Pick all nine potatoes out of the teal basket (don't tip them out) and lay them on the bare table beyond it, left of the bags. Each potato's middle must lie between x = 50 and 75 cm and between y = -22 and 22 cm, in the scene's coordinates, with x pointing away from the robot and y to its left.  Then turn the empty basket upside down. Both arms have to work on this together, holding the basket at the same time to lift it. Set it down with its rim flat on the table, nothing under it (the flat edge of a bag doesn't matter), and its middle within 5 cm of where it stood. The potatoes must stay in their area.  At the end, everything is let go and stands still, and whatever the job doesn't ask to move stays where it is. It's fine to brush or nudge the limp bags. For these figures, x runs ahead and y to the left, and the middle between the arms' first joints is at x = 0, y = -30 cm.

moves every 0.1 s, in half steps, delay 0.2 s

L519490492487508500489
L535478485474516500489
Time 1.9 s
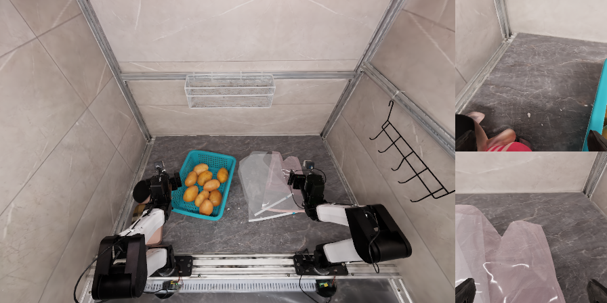C550 R588691378516531594599496484092 L423690368475540588596501527092

L552462480465522502494
L560450479462526503500
L564470469452528502500
L561492457445528502500
L562500452442528502500
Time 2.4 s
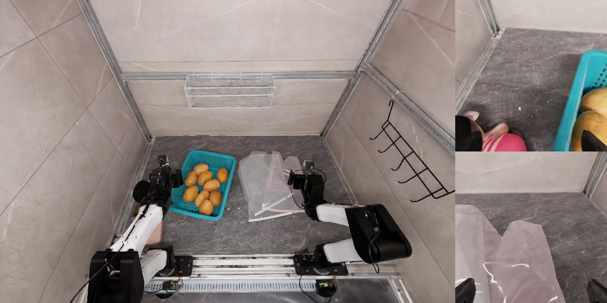C550 R588691378516531594599496484093 L430682366483551584598504517082

L563502451443528503500
L566508450443528503500
L566512448443526503500
L564514446445526504500
L563512448446526503500
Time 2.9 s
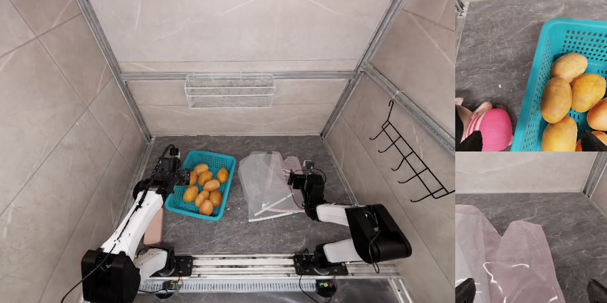C550 R588691378516531594599496484093 L442677360497573568600507497082

L561516447449524503500
L560518448449524503500
L556522450452522502500
L548520454456520500500
L538518459463516501500
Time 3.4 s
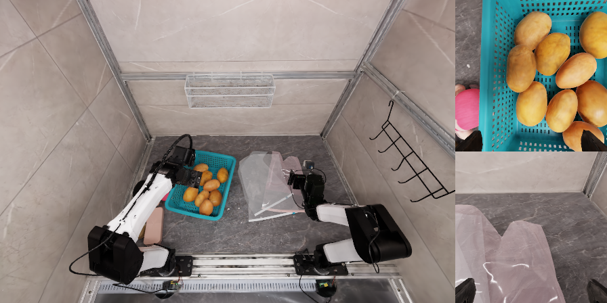C550 R588691378516531594599496484093 L456678353505592540597505476082

L524508468474510500500
L521504474479510501500
L518502478482508501500
L519502482482510501500
L519504482483508499500
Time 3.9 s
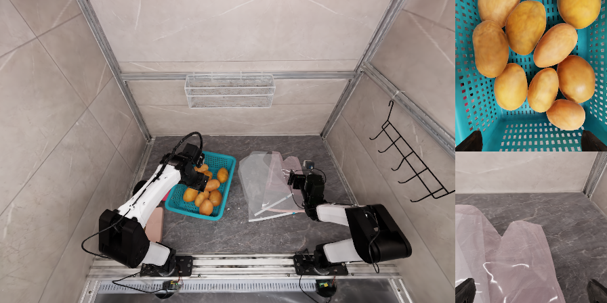C550 R588691378516531594599496484093 L460680349507597525595501469082

L519502482484508500500
L519502482484510500500
L520500485484510500500
L513498487489506501500
L507498488492504501500
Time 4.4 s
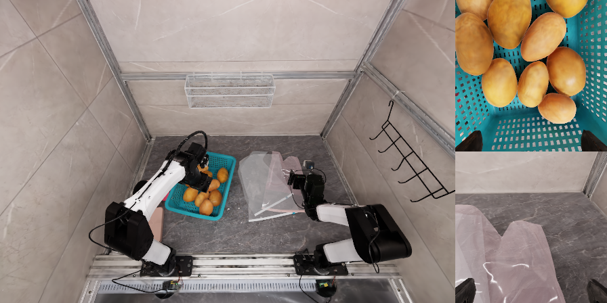C550 R588691378516531594599496484093 L464681347508598516593498464082

L504496488494504501500
L502494491
L502494491
L502494491
L502496494
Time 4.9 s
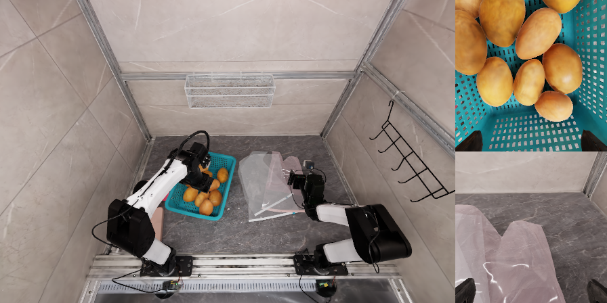C550 R588691378516531594599496484093 L465681347508599514593497463082

L503498497
hold
hold
hold
hold
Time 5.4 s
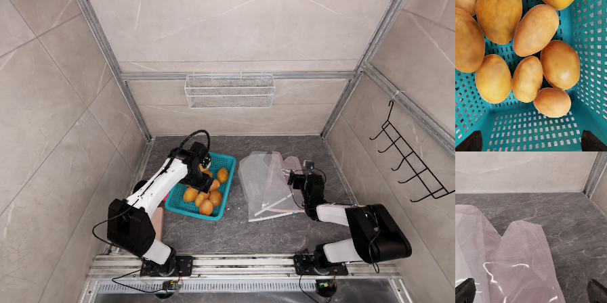C550 R588691378516531594599496484093 L465680346508599512593497462082

hold
L489514476496492502500
L479528452490484502500
L473538437486482504500
L470546432486478504500
L473552435489474504500
L477552443489474504500
L484556459495478503500
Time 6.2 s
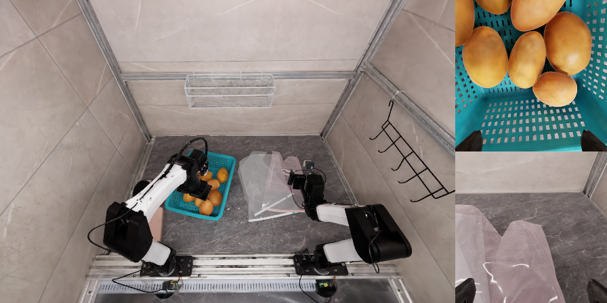C550 R588691378516531594599496484093 L462686337505600504595497469082

L490558474499482502500
L496544463503484500500
L503522451506486499500
L517502444508482499500
L525498440507478498500
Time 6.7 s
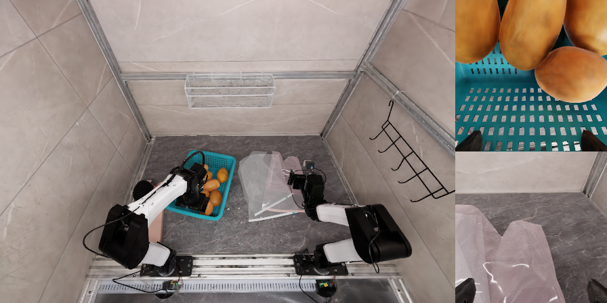C550 R588691378516531594599496484093 L460697327502600497597497478082

L525504430500474503500
L520512424495470503500
L518512424493468505500
L512510428493468505500
L499498448493472505500
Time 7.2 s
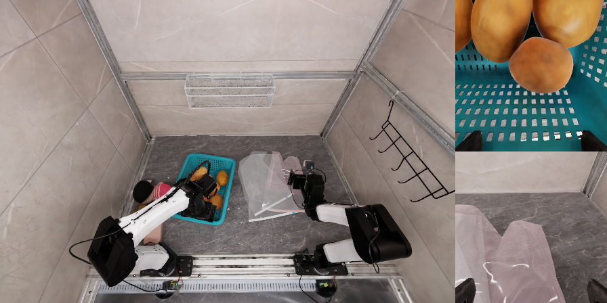C550 R588691378516531594599496484093 L469696318505600504598496483082

L485486465493478505500
L485458490496480512493
L495430506498486519493
L516430521500486526500
L522454523499488533500
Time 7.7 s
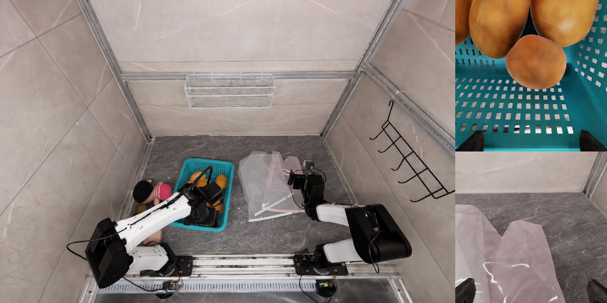C550 R588691378516531594599496484093 L473692312503600502600497492077

L513478516497488536500
L494490508497488529500
L489488507501490524500
L491486508502490523500
L498486509502492523500
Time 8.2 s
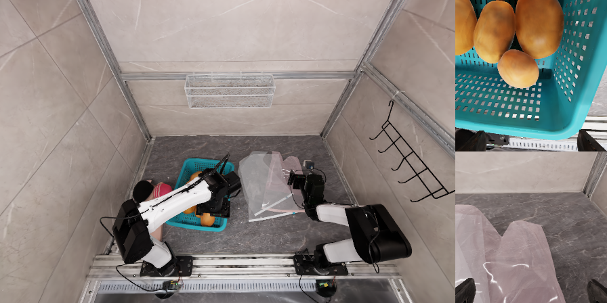C550 R588691378516531594599496484093 L482683317491600501600509496075

L498490509504494521500
L492492507502494520500
L489490507503494518500
L491492508503494518500
L491492508503494518500
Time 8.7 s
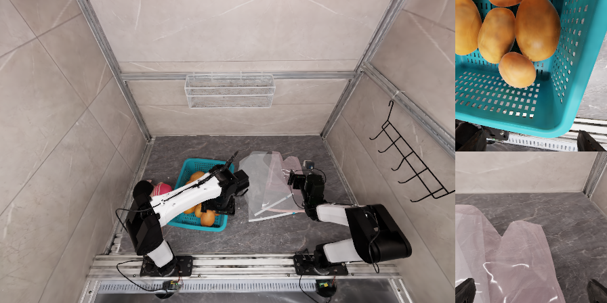C550 R588691378516531594599496484093 L486681319484599501599516497075

L488494506502494517500
L483496502501494514500
L479496501503496513500
L478496498503496513500
L480498499502496510500
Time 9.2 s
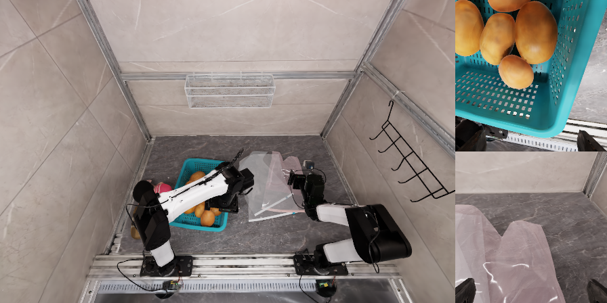C550 R588691378516531594599496484093 L488681320481598501598519498075

L482498501502496510500
L483498502501498508500
L487500500502498507500
L492500501
L496502502
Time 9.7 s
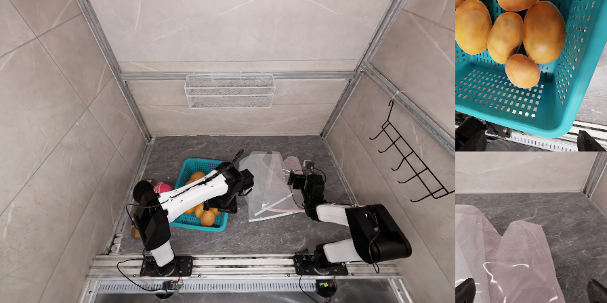C550 R588691378516531594599496484092 L486680320477597502597523499075

hold
hold
hold
L482526503
L464550507
L451568509
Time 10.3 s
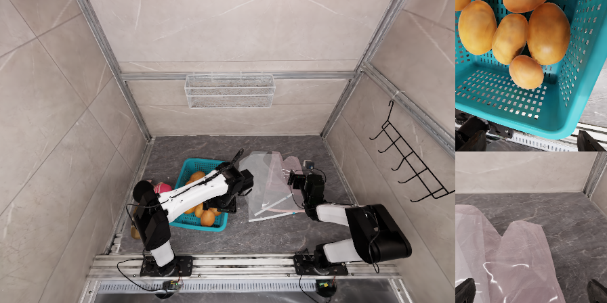C550 R588691378516531594599496484092 L485681320475597502597525500075

L462570518503502493500
L481570523509504486500
L495570522510506485500
L504552521510506485500
L510542523511506486500
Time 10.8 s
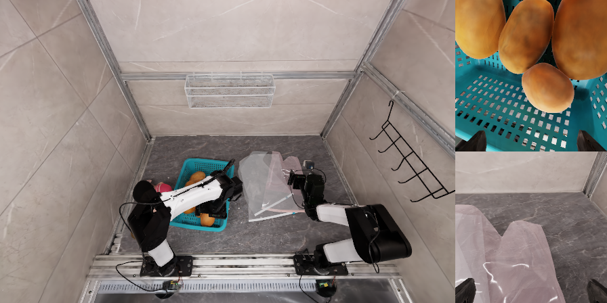C550 R588691378516531594599496484092 L475695319470595497595530500075

L511536522511504486500
L506536518509504489500
L504532514508502491500
L504526514506502492500
L504524514506502492500
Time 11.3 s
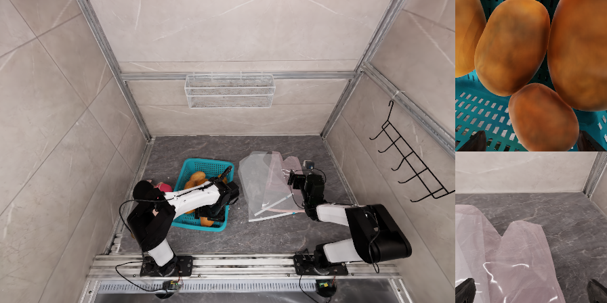C550 R588691378516531594599496484092 L474704320473596499596527500075

L504524511503502493500
L504524508503502493500
L504524508502502494500
L502524507
L504518508501502496495
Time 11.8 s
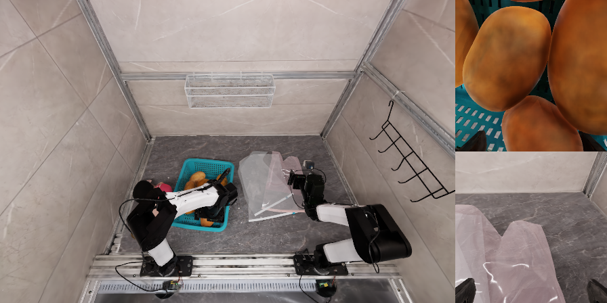C550 R588691378516531594599496484092 L473708321474597501597526500075

L505514507501502496495
L505508507501502496492
L503506505501502496492
L502506504501502496492
L500506503500502497492
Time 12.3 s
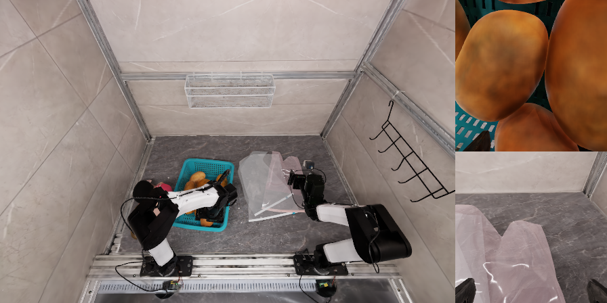C550 R588691378516531594599496484092 L474710321475597501597525500066

L500504500500502497492
L500504500501500498492
L500504500501500498492
L500502500501500498492
L500502500501500498495
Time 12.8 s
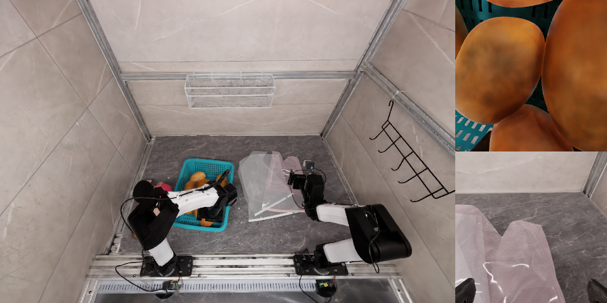C550 R588691378516531594599496484092 L474711322476597502597524499058

L500502500501500498506
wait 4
L501464498
L503428500
L506382499503500497500
L510346500508502493500
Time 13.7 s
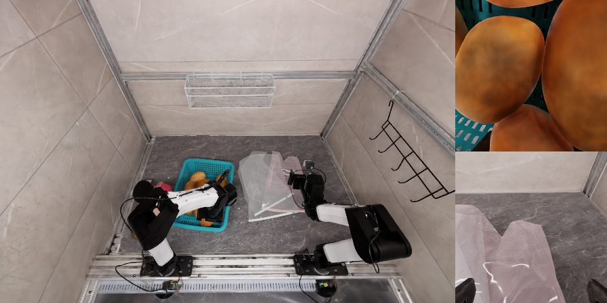C550 R588691378516531594599496484092 L474710322475597501597525499058

L502332507512504492500
L491336508512506494500
L480374528511506499500
L475408547510506500500
L471432561509506502500
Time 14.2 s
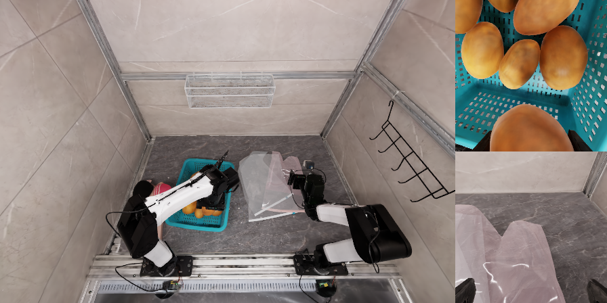C550 R588691378516531594599496484092 L478684327483598510599517499058

L479454545507508503500
L487474554509510502500
L488488565508510499500
L488490588512508494500
L497488580515508494500
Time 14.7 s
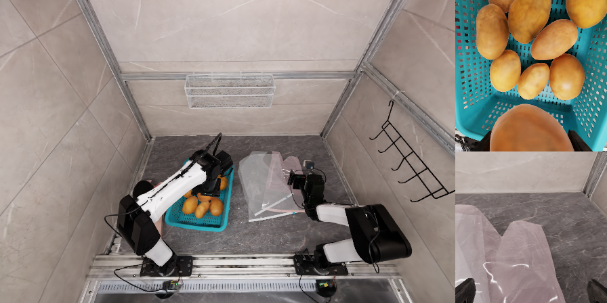C550 R588691378516531594599496484092 L472675337483598513599517498058

L503488582518510491500
L506488587519512492500
L504488601520510491500
L505488586518508491500
L506488587519510489500
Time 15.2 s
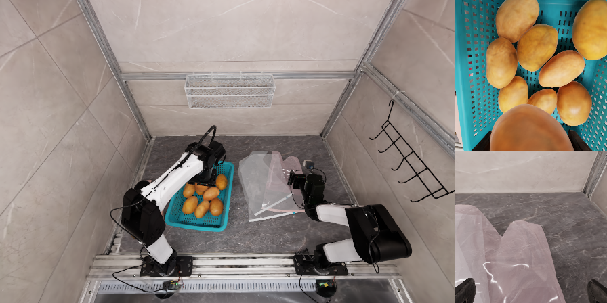C550 R588691378516531594599496484092 L468677351486597518599515497058

L508486592520510488500
L507488606521510486500
L511486588520508488500
L514486588520510488500
L513486593520510488500
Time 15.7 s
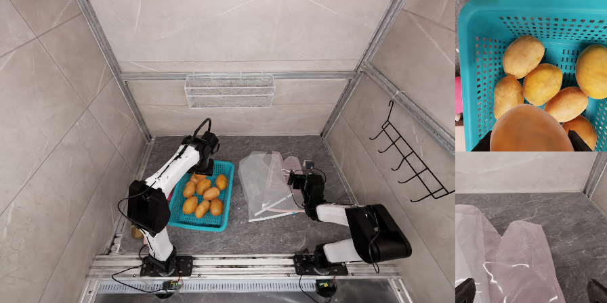C550 R588691378516531594599496484092 L465679365488596524599513496058

L510484608521510486500
L508486592520508488500
L510486590520508488500
L511484591521510486500
L510482608524510486500
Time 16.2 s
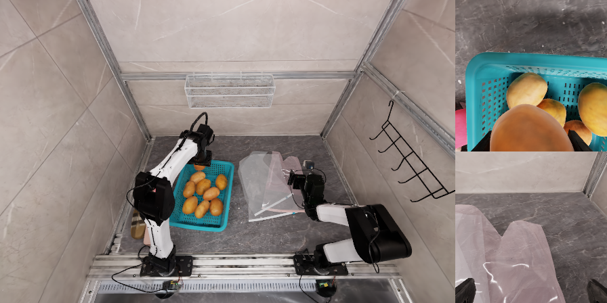C550 R588691378516531594599496484092 L463682379492595529599510494058

L510482593523508488500
L510484593522508489500
L513484595521510486500
L510484611524510486500
L508486592522508489500
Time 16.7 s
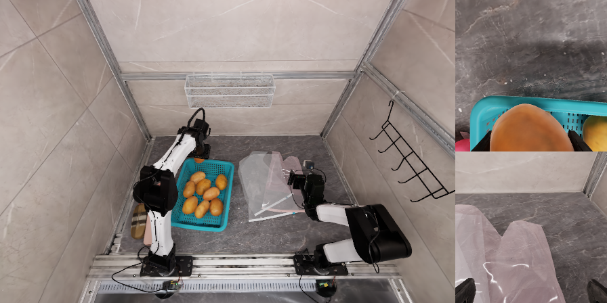C550 R588691378516531594599496484092 L461684393497594535599507491058

L509500584522508489500
L512510584522510489500
L512518597524510486500
L510508586523508488500
L513520573526508487500
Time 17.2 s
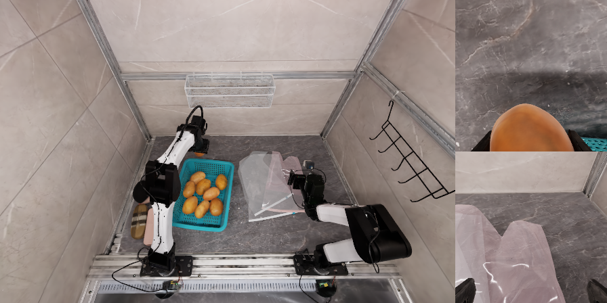C550 R588691378516531594599496484092 L459689406501592540599504489058

L518526564527508486500
L521540563528510487500
L520530555526508487500
L518528554524506489500
L519524546523506490500
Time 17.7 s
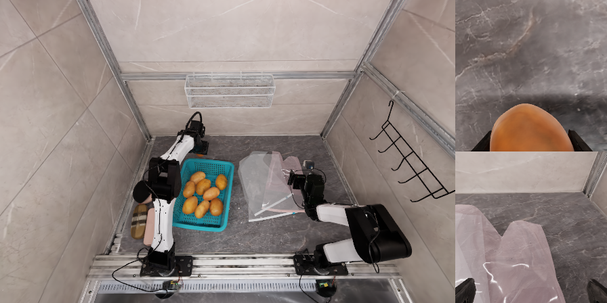C550 R588691378516531594599496484092 L458701414505589545599501487058

L520522539520506491500
L518522535518506491500
L516516534518506491500
L518510532518504491500
L516506531516504493500
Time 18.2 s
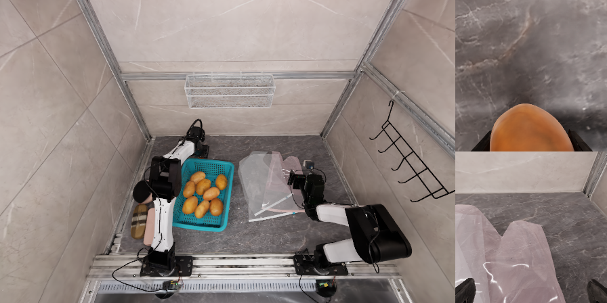C550 R588691378516531594599496484092 L458709416508587549599499486058

L517504529515504491500
L516504528513504493500
L515508525513504493500
L514504524512504494500
L515502523511504493500
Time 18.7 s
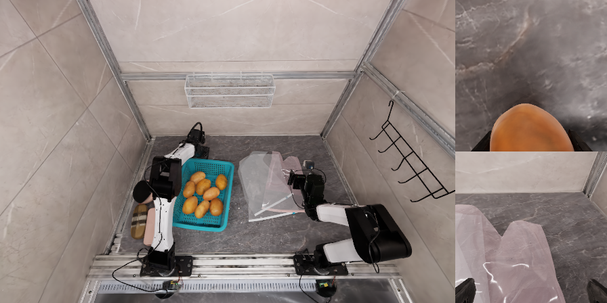C550 R588691378516531594599496484092 L459712418509585551599499485058

L515502520509504495500
L515502520509504495500
L515502520509504495500
L515500520509504495500
L513500518508504493500
L510502513507502495500
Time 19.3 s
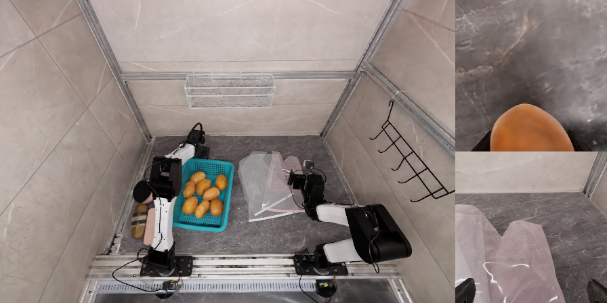C550 R588691378516531594599496484092 L459713419510584553599499485058

L509502508
L506502502
L504502498
L503502497
L503502497
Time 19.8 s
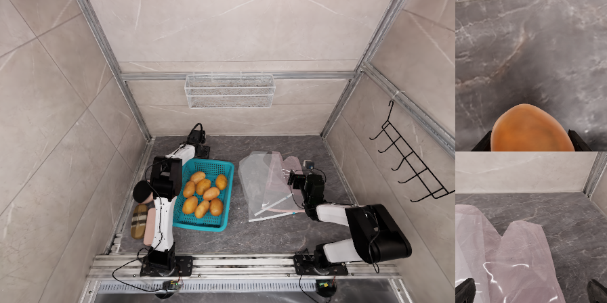C550 R588691378516531594599496484092 L460713421512582557599497484058

L503502497
L501502496
L501502496
hold
L501502496
L500502497
L500502497
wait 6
L502510520504500498500
L506518541513500497500
L511520563521500496500
L512524574525500497500
L509524572524500499500
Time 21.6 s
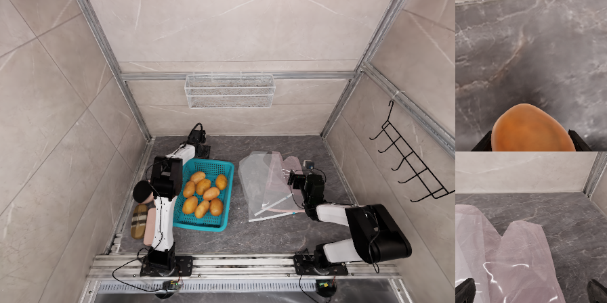C550 R588691378516531594599496484092 L461713423513580558598496483058

L504524562520498501500
L501524550516498500500
L500520538512498502500
L499520530509498502500
L500518526509498502500
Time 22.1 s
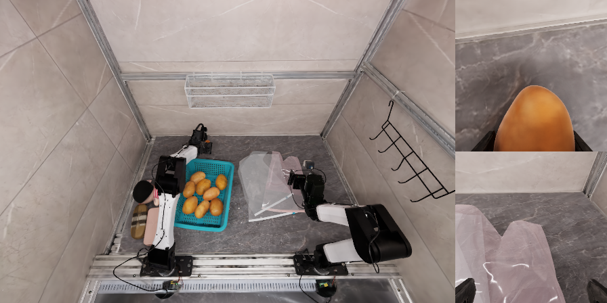C550 R588691378516531594599496484092 L463716436516571569598496482058

L498516524509498502500
L498514524509498502500
L499514527509498502500
L500514523506498502500
L497514516
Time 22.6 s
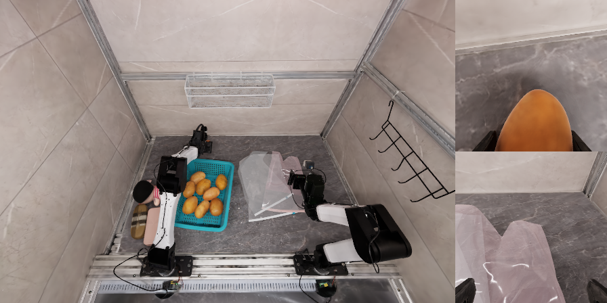C550 R588691378516531594599496484092 L463717439516568572598496482056

L497516510
L497516507
L497516507
L497516507
L495516506
L496516505
L496516505
L496516505500498503517
L496516505500498503517
